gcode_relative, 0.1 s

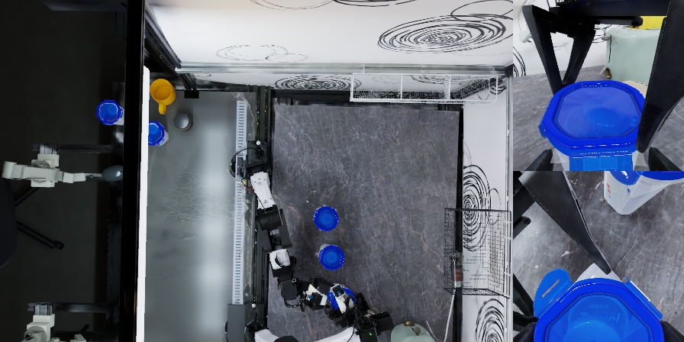R 312 -159 151, -19 30 -94, 85 52 0, 85. L 274 -150 124, 96 -27 -8, -27 -96 -3, 73. Camera 23 256 2016, -1 2 -100, 100 2 -1

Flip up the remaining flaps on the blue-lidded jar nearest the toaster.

T1 G91 G1 X0.0 Y0.0 Z0.0 A0.0 B0.0 C0.0 S79.6
T2 G91 G1 X2.7 Y-0.8 Z0.0 A-0.2 B-0.1 C0.3 S72.4
